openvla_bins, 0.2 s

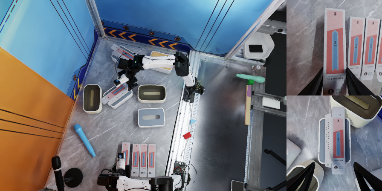R -120 -75 1243, -37 55 75, -62 -75 24, 93. L -118 440 1155, 11 -7 99, 99 -1 -11, 48. Camera 1299, 0 -29 -96

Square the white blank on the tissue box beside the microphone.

128 128 128 128 128 128 254 127 128 127 128 128 129 100
